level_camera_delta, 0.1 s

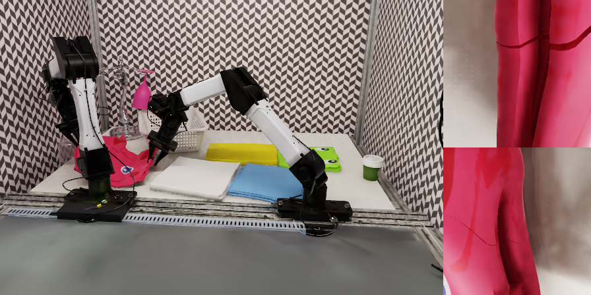R -236 496 1218, -47 88 -2, 88 47 -2, 17. L -473 436 1213, 27 96 -11, 90 -29 -33, 15. Camera 541, 0 34 94, 100 0 0

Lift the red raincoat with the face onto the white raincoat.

R494492502501500504483 L499500502501501501485
